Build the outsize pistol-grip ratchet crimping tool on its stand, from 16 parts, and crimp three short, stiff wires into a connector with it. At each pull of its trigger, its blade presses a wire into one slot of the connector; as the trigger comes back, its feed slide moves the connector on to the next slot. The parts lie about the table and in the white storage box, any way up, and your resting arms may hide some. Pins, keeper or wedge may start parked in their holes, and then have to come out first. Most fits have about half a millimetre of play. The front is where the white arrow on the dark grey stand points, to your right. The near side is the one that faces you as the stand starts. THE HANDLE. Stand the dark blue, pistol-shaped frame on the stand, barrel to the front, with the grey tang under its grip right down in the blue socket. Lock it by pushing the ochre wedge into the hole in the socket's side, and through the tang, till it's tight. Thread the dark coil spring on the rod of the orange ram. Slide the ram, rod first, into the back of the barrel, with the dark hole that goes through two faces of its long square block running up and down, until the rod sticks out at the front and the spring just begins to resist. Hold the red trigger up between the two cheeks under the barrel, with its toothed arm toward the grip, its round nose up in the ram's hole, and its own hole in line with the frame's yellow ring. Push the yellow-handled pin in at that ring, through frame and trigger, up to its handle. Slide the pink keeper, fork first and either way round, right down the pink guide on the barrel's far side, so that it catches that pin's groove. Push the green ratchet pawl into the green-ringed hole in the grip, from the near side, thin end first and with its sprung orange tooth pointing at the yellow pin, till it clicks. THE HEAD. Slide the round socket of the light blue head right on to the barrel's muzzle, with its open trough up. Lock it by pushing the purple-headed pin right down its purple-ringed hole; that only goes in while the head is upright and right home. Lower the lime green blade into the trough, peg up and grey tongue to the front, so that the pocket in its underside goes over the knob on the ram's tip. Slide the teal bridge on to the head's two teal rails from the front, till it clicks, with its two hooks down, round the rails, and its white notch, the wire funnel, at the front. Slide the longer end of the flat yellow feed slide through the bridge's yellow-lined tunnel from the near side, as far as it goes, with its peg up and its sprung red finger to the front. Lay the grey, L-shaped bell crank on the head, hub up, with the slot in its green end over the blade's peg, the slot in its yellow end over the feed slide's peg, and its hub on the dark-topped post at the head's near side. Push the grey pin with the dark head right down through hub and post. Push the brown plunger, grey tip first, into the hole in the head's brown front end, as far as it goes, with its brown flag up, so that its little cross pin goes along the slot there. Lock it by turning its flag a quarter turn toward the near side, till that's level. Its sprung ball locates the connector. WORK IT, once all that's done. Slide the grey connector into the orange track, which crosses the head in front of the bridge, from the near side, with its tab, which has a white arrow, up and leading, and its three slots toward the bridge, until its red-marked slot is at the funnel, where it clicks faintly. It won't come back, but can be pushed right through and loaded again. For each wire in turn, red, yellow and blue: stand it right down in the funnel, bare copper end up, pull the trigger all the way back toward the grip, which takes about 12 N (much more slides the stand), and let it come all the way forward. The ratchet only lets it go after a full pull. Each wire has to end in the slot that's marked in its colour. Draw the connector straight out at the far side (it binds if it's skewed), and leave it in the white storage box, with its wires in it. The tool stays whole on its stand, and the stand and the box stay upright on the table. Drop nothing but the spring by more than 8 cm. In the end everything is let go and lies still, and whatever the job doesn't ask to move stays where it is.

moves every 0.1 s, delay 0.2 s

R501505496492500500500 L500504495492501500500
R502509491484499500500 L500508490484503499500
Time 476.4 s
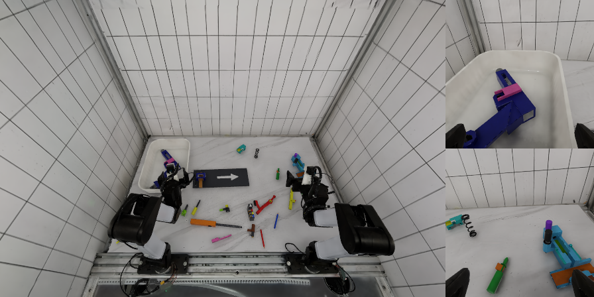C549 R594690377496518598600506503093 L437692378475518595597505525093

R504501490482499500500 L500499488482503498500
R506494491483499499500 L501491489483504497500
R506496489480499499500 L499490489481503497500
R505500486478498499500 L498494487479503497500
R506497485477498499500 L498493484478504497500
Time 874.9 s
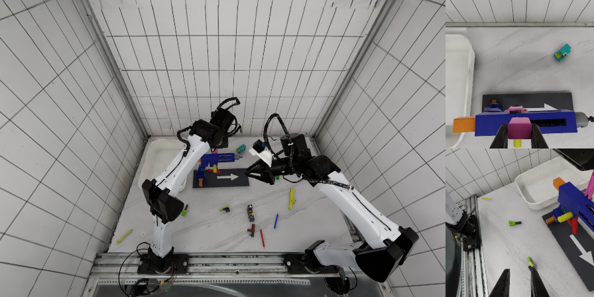C549 R523642344416551516532524592018 L491650389497578562600500504017

L492495505503497501490
L492494504502497501490
L492495503502497501490
L492495503502497501490
L493495502502497500490
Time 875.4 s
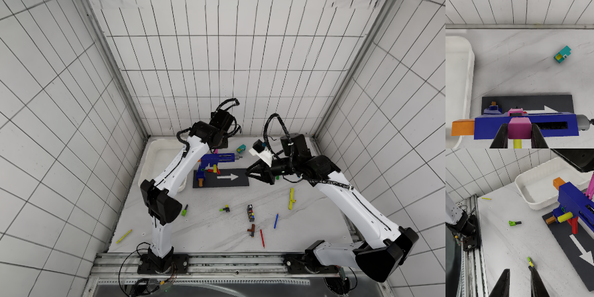C549 R523642344416551516532524592018 L491650390497577563600500505017

L495495501
L498496500
L499496500
L500497500
L500497500
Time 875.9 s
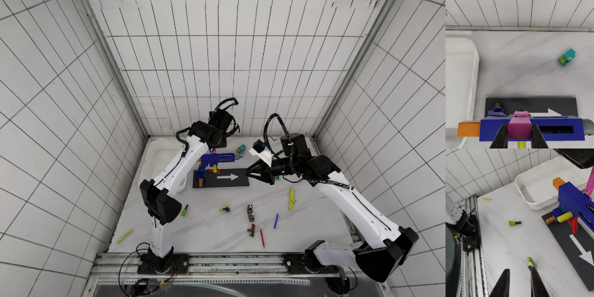C549 R523642344416551516532524592018 L489650391495577564600501507017

L500498500
hold
hold
hold
hold
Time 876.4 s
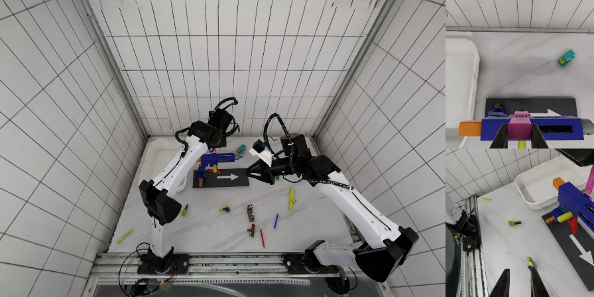C549 R523642344416551516532524592018 L489649390495576565600501507017

hold
L501504500
L501506500499501500490
L501508500
L501510499
L501511499497502501490
L501510498497502501490
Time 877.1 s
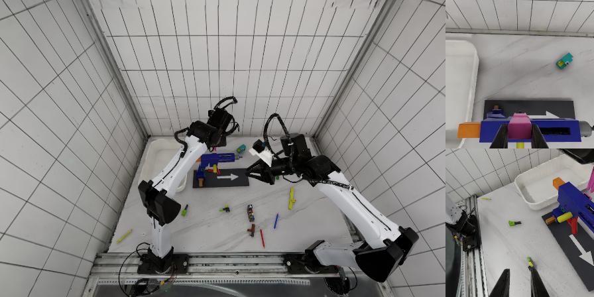C549 R523642344416551516532524592018 L489648391496575566600499507017

L501509498497502501490
L502509498497502501490
L502509498497502501490
L502508498497502501490
L502506498
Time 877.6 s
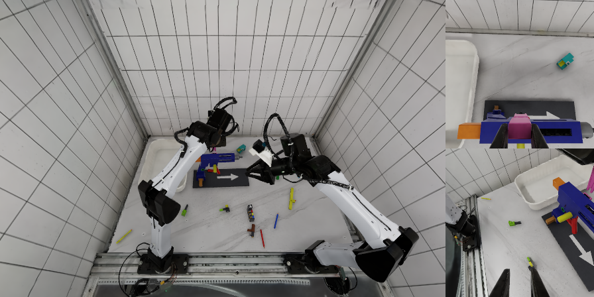C549 R523642344416551516532524592018 L489649391496576565600499507017

L502504499
L501504499
L500503499
L500503499
hold
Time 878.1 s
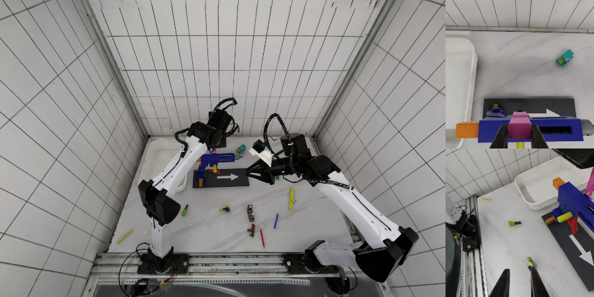C549 R523642344416551516532524592018 L489650391496577564600500506017

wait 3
L500502500
L500503500
L500502500
hold
L501499499
L501499499
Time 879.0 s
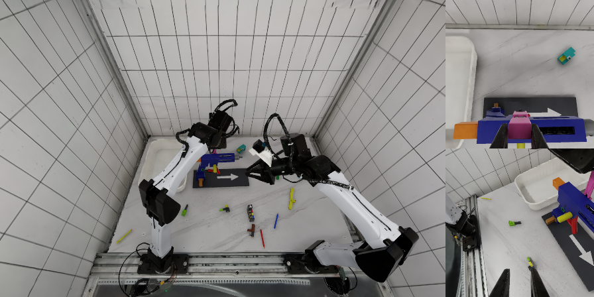C549 R523642344416551516532524592018 L489652391496577563600501506017

L500499500
hold
L499498500
L499498500
L500500499
L501502499
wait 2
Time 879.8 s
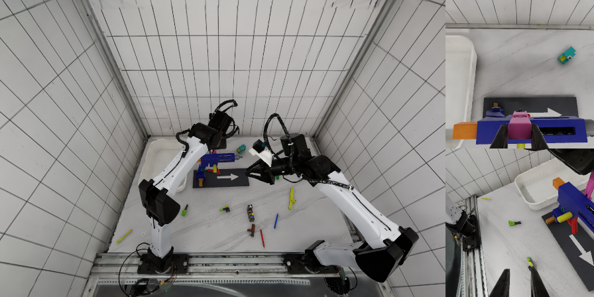C549 R523642344416551516532524592018 L489653391496577564600500506017

hold
hold
L501503501502500499490
L501507503
L501511504
L502511504
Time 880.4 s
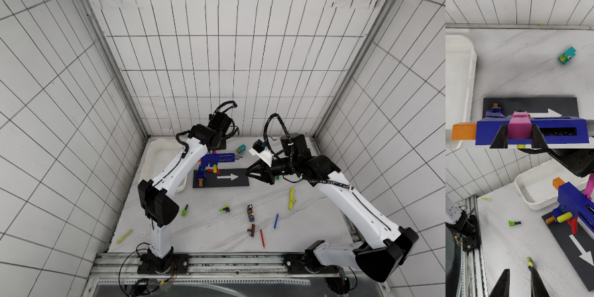C549 R523642344416551516532524592018 L489654391496577564600500506017

L502511503
L501510503
L501509503
L501509503
L501510503
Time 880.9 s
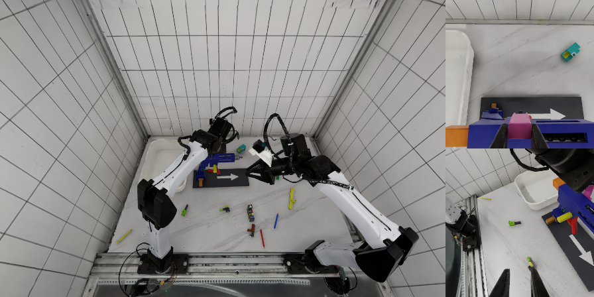C549 R523642344416551516532524592018 L489660391496577564600501506017

L501509503
L500507502
L500505502
L500504502
L500505502500501500490
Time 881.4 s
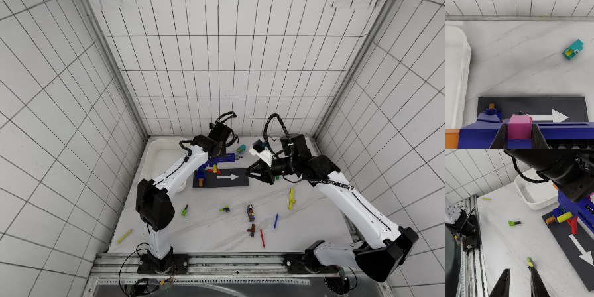C549 R523642344416551516532524592018 L489665390496576564600500506017

L500506502
L500505502
L500504502
L499502501
L499502501
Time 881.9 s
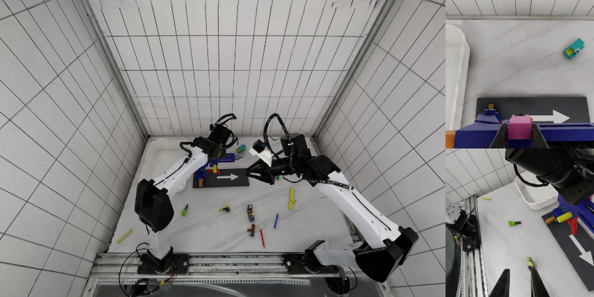C549 R523642344416551516532524592018 L489667390496576565600501505017

L499502501
L499502501
L500502501
L500502501
L499502501
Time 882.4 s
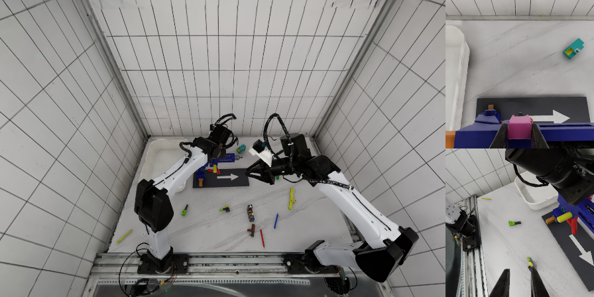C549 R523642344416551516532524592018 L489667391497576565600500505017

L500502501
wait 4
L500501500
hold
L500501500500500500522
L500501500500500500522
L500500500500500500518
hold
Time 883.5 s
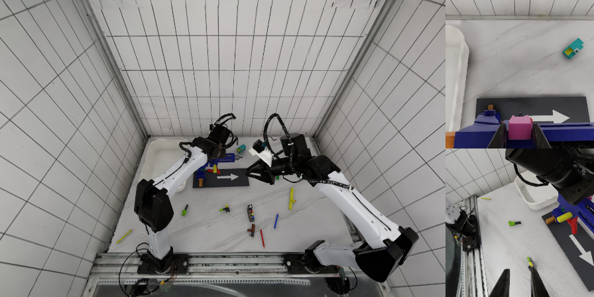C549 R523642344416551516532524592018 L489667391497577564600500505037

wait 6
R508510508497505497500 L500494493500500501500
R517520516493511494500 L500489486499499501500
R519523518492512493500 L499487484
R523528520489514491500 L500478483
R525530520488515491500 L501469483503500499500
R524529518489515491500 L500466485504499498500
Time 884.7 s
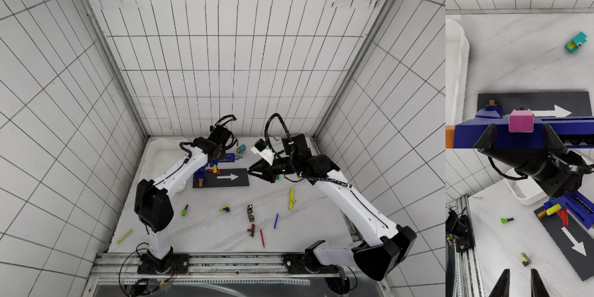C549 R527647350420556521542526587018 L489668388496579561600502504038

R525530518488516491500 L498473488504499498500
R526531519488516490500 L497480492503498499500
R525528518489515491500 L497486495
R526530519488516491500 L497488496
R527530519488516491500 L498487497
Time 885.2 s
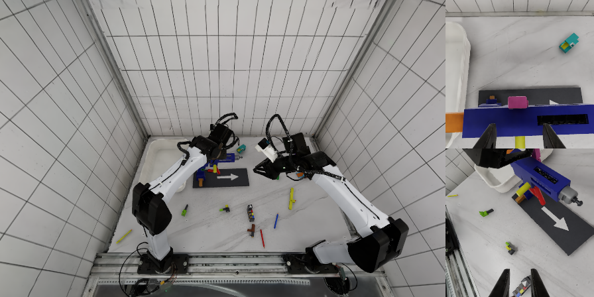C549 R536658358432567528560531574018 L490662385497578563600501504038

R524526516489514492500 L498488497
R526528517489515491507 L499489497
R526527518489516491506 L499491497
R524521517491515492500 L499494498
R525522519490516491500 L499497500
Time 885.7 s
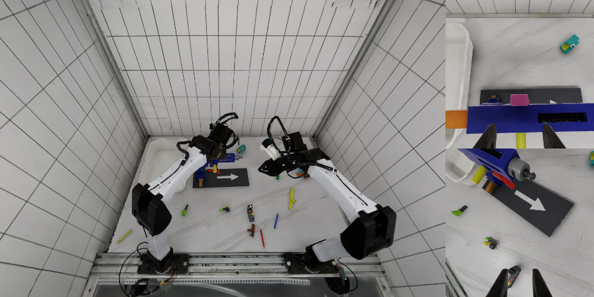C549 R545669366444578529575532558024 L490660384496577564600501505038

R527520521490516491500
R524515519492514492500
R526519518491515492505
R527521518490516491505
R523517517492515492500
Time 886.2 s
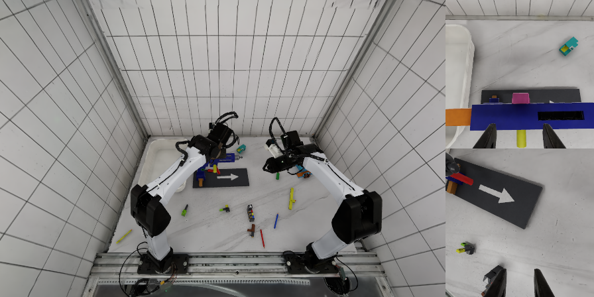C549 R553680374458586528587530540026 L489659384496576564600500505038

R525519518491516491500
R527521518490517491500
R525516517491515492500
R527520517490516491500
R528522516489516490500
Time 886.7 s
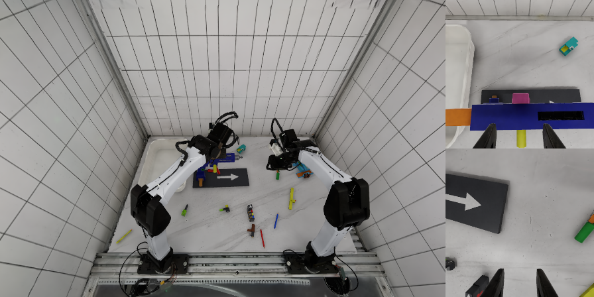C549 R561689382471593524595524520029 L489659384496576564600500505038

R525518514490514491500
R527521514489516490500
R530522513488517490500
R526518511489515491500
R528521510488515490500
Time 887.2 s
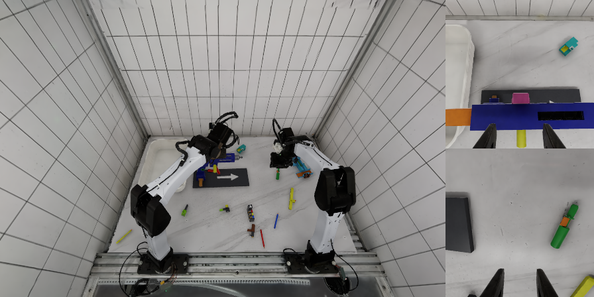C549 R569698390484597518599516501029 L489659384496576564600500505038

R527520508488515490500
R526518508488515490500
R523517506489513492500
R520513503491510493500
R516509501492508494500
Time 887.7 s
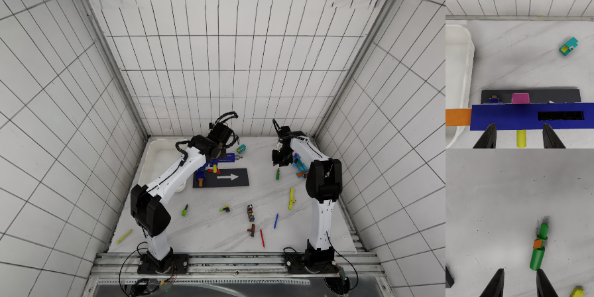C549 R577708398496600509598506482029 L489659384496576564600500505038

R514507500494506495500
R512505500494505496500
R511506499494505496500
R511506499494505496500
R511506498494504496500
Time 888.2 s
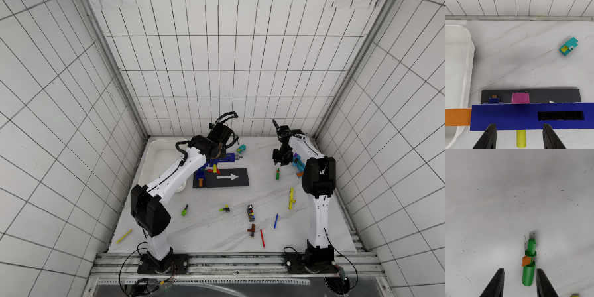C549 R580710402499600506597503477029 L489659384496576564600500505038

R511506497494504496500
R510504496495504497500
R509502494495503497500
R507501493496502497500
R507501494496502497500
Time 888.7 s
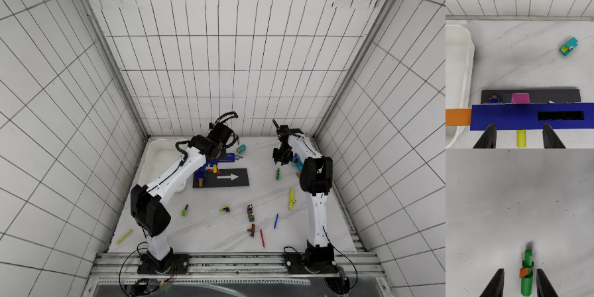C549 R581712403500600504597501474029 L489659384496576564600500505038

R507501494496502498500
R506501494496502498500
R506501494497501498500
R504501495497501498500
R502501497
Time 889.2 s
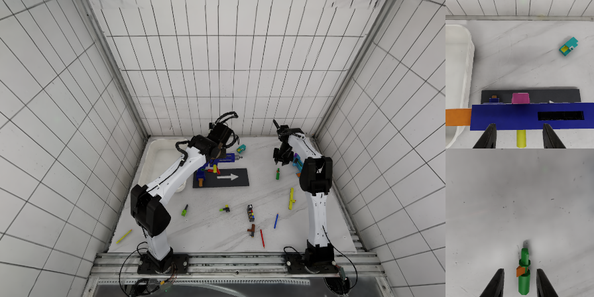C549 R582712402502600502596499473029 L489659384496576564600500505038

hold
hold
hold
hold
hold
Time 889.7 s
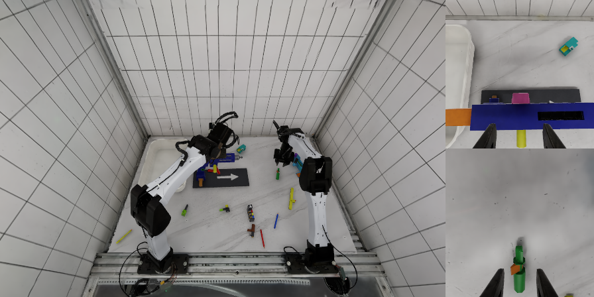C549 R583712401503600500596497472029 L489659384496576564600500505038

R498509504502500501500
R498519506503499502500
R498528503501499501500
R498530499
R498522500500499501500
R498514500
R498507502
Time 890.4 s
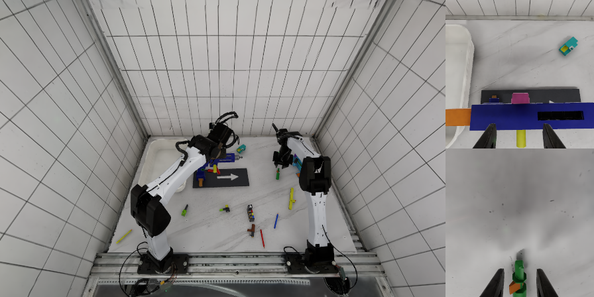C549 R583720401503600500596497472029 L490659384496576564600500505038

R498505501
R498505499
R498505499500499501471
R498504498499499501471
R498502499499500501490
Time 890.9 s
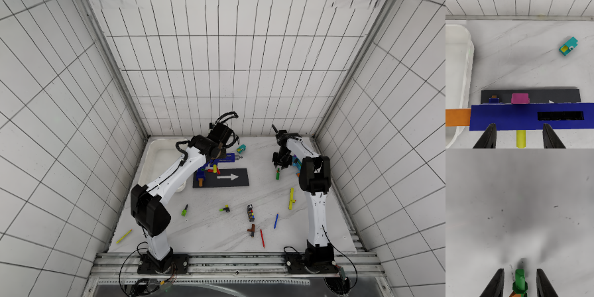C549 R583721402503600501596497472010 L490659384497576564600500505038

R498502499500500501492
R498502499500500501492
R499502499500500501492
R499487498
R499472497
R499472498
R500474501
R500482500
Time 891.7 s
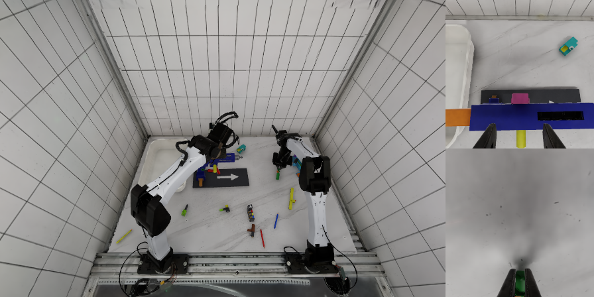C549 R583719401502600500596498472008 L490659384497576564600500505038

R500484500
R500485502
R500485502
R500486503
R500488502
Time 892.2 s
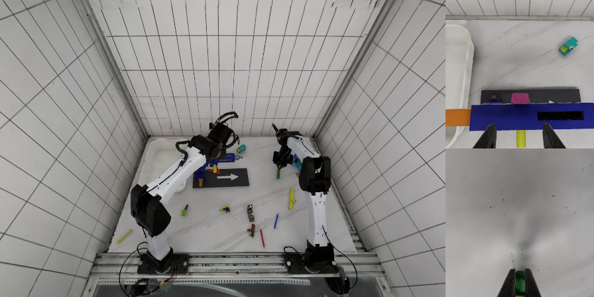C549 R583717401502600499596498472008 L490659384497576564600500505038

R500489502
R500492502
R500493501
R500494502
R500496501
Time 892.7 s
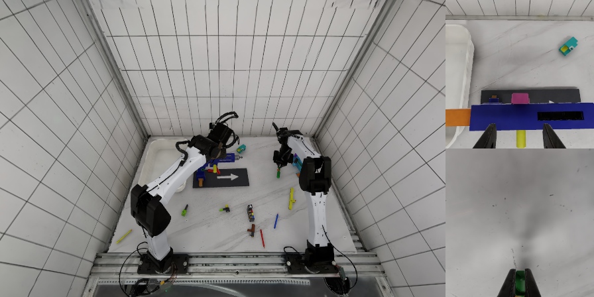C549 R583715401502600500596498472008 L490659384497576564600500505038

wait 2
R500502500
R500502500
R500502500
R500502500
R500502500
R500502500
R500502500
R500502500
R490492497501498505493 L487500498499498500500
R479481494502496510493 L474500496499497499500
R469471490504495514493 L463499493498495499500
R473472492504495512493 L464498492498495499500
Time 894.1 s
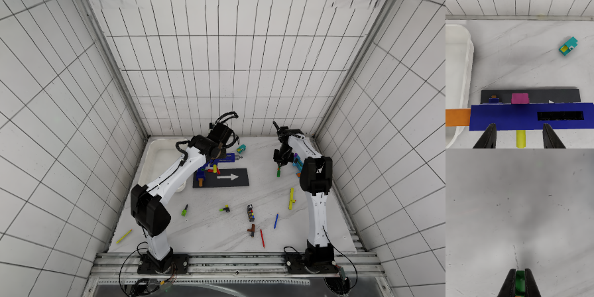C549 R581712401498600501596503473008 L487660385496577563600500507038

R471469492505495512493 L464492490499496499500
R468470491504494512493 L463494488498496500500
R465470488504494514493 L457497486497495500500
R472476490503495511493 L465498487497496501500
R472474489503495511493 L465499485497497501500
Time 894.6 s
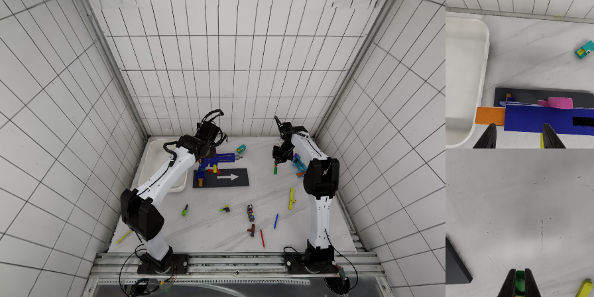C549 R572700398484598508596517477008 L475659384493578562599498515038

R470471489504494512493 L463499485496497501500
R467468487504494513493 L456500484496495500500
R464464486505493514493 L452498484497494500500
R464462486505493515493 L453498483497494500500
R464464485504494515493 L454498483497494500500
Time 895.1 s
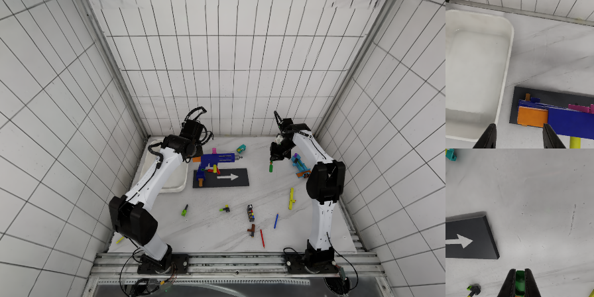C549 R563688395470595513594532484008 L460658382488579560597497523038

R465465485503494515493 L479492481502496498500
R464465485503494515493 L503487476507499496500
R464464485503494516493 L522481474512501494500
R464461486504495516493 L529476475516501493500
R464458487505495516493 L528474478519500493500
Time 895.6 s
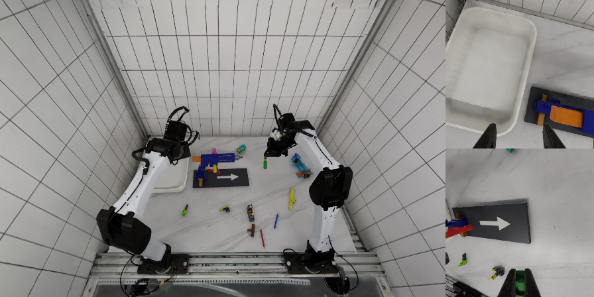C549 R552675391454587516588547493008 L454655377489577562596493527038

R464456489506495516493 L526475480519498493500
R464455491507495517493 L525476482519498493500
R464454492508495517493 L524475483520497493500
R464453492508495517493 L523476483520497493500
R463451493509494517493 L523476485520497492500
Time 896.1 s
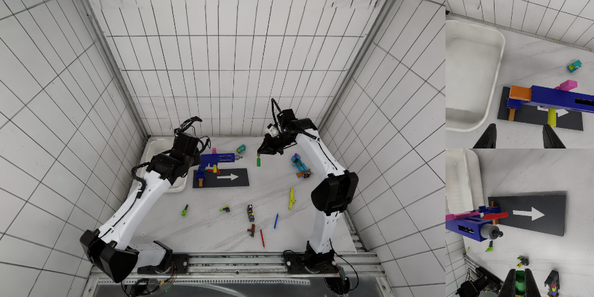C549 R540660385438577518578563501008 L470646367501561579596478516038

R463450493509494518493 L523475487520497492500
R464450493509494518493 L523475488520497491500
R464450492509495518493 L523476488520497491500
R464448492510494517493 L522476489520497489500
R464447492510494518493 L522475490520497488500
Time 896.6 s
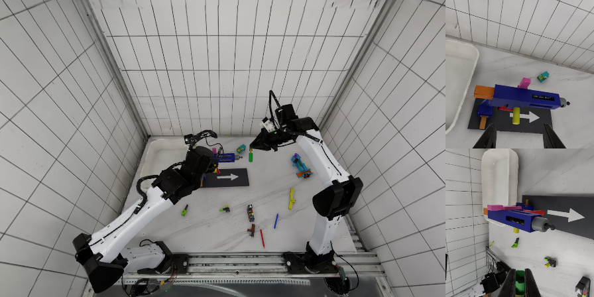C549 R530647382426565519567574509008 L484640361509544589595469506038

R465447490510494517493 L524474490521498488500
R465449489510494516493 L527474490521499488500
R468452489509494515493 L525475491520499489500
R477462493508495512493 L523477493519499490500
R487474497506497508493 L521483495517499492500
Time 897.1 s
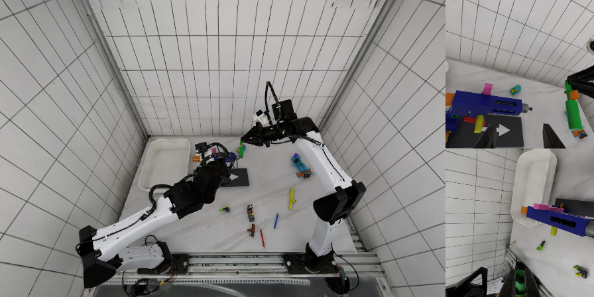C549 R518633378416550519554582519008 L498633356518522596590457493038

R493482499505498506493 L519489496514499495500
R494485499505498504493 L514491497511499496500
R494486499505498504493 L509494501508499497500
R494487499504498504493 L505498504506499499500
R495488498504498503493 L504503505504499501500
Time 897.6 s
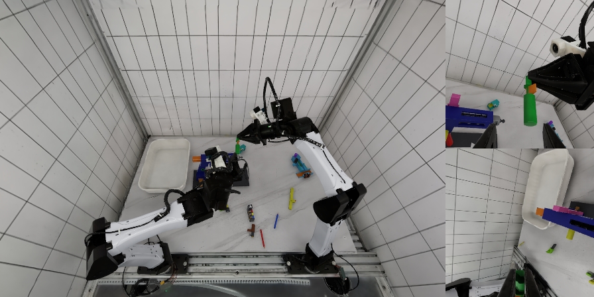C549 R516630378413546519550584521008 L508629355521505598586452484038

R496490498503498502493 L504506505503499502500
R498493499 L504507505502500502500
R499497500 L504508505502500502500
R499503501 L504509506502500503500
R500504501 L502509505501500503500
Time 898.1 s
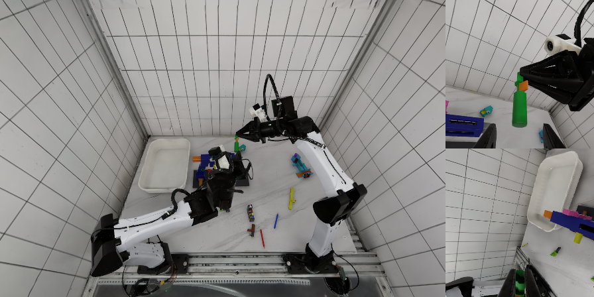C549 R515626377412542519546585525008 L511628357521501598585451482038

R500504501 L500508504501500503500
R500504501 L498507502
R500504501 L497507502
R500504501 L497508502500500503500
R500504501 L497508502500500503500
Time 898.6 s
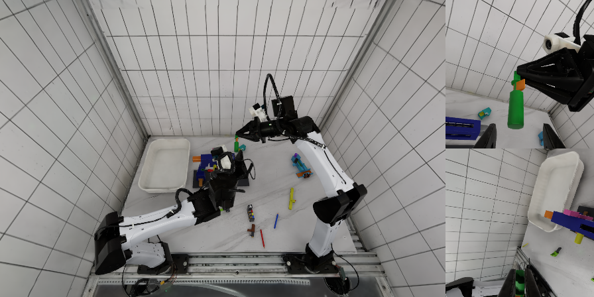C549 R514626377412542519546585525008 L512629358521500598586452481038

R500504501 L498506501
R500504501 L499502500
R500504501
R500504501 L499498500
R500504501 L499498500
